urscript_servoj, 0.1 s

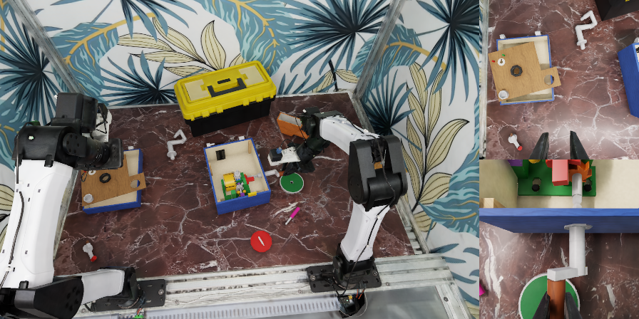R joints 6 108 77 -60 -30 -94, 327 -185 76, -9 50 -86, 99 16 0, 15. L joints -7 73 93 -81 -4 -6, 272 285 304, 47 1 -88, 0 -100 -1, 22. Camera -139 -7 882, 55 -3 -84, -8 -100 -1
servoj([0.1007, 1.8903, 1.3397, -1.0435, -0.5236, -1.6429]) # right
rq_move(215) # right
servoj([-0.1159, 1.2751, 1.6236, -1.4133, -0.0654, -0.1128]) # left
rq_move(195) # left

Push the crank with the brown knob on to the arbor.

servoj([0.1108, 1.8875, 1.3275, -1.0263, -0.5209, -1.6322]) # right
rq_move(255) # right
rq_move(198) # left
